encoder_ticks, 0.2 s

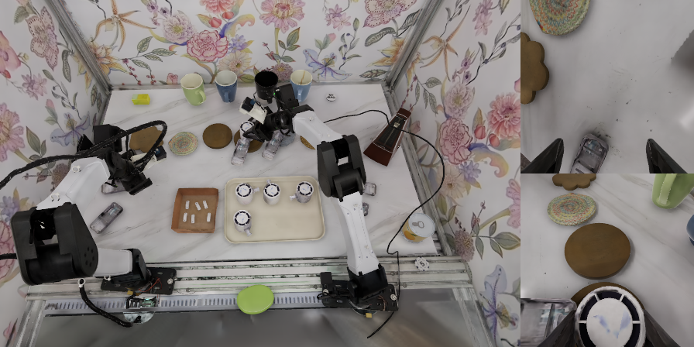R joints 24 144 118 -25 -42 -40, 510 40 63, 16 79 -59, 98 -19 1, 55. L joints 12 78 48 -38 8 66, 295 349 82, 40 -5 -92, -76 -58 -29, 69. Camera -137 -41 878, 50 3 -87, 7 -100 0
2320,3689,3396,1759,1567,1592,55,2184,2937,2599,1611,2135,2800,69

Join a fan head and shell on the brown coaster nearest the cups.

2317,3697,3384,1771,1546,1590,14,2263,3033,2683,1505,2208,2972,70
